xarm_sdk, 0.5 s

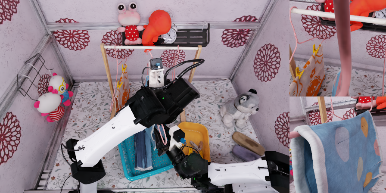R 201 -1 286, 87 47 17, 49 -86 -13, 37. L 296 31 462, 96 17 -24, 17 -98 1, 5. Camera -130 61 886, 64 -1 -77, -2 -100 -1
right.set_servo_cartesian([200.7, -1.3, 285.5, -37.9, -77.9, -112.9])
right.set_gripper_position(334)
left.set_servo_cartesian([296.1, 30.8, 462.1, 177.4, -75.8, 12.6])
left.set_gripper_position(45)

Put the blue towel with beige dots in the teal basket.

right.set_servo_cartesian([200.5, -1.2, 283.4, -40.1, -77.2, -110.1])
right.set_gripper_position(339)
left.set_servo_cartesian([296.1, 31.0, 462.2, 177.5, -75.9, 12.6])
left.set_gripper_position(0)
